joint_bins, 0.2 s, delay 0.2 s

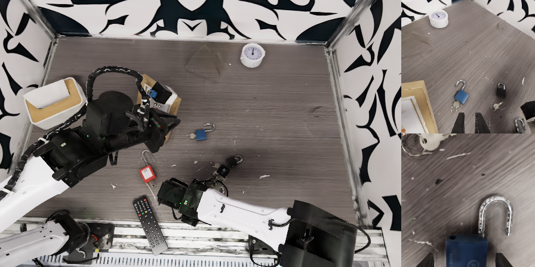R joints 70 98 55 -51 14 108, 125 -69 22, 20 -13 -97, -60 -80 -2, 60. L joints -40 75 63 -20 10 -2, 287 20 245, 49 -66 -56, -74 -66 14, 13. Camera 66 -47 777, 34 0 -94, 3 -100 1

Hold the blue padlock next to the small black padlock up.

128 128 128 128 128 128 163 128 128 128 128 128 128 31
